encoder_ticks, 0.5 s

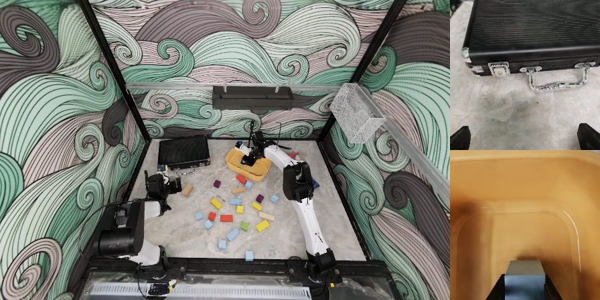R joints 19 149 127 -42 -20 -35, 545 -55 29, 29 46 -84, 85 -52 0, 29. L joints 7 88 25 30 3 -2, 377 335 78, 85 4 -53, 8 -100 5, 93. Camera -116 45 886, 66 1 -76, 2 -100 0
2266,3746,3490,1571,1817,1655,29,2125,3047,2330,2392,2080,2028,93

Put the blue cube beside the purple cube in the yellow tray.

2265,3747,3495,1577,1783,1645,0,2125,3047,2330,2392,2080,2028,93
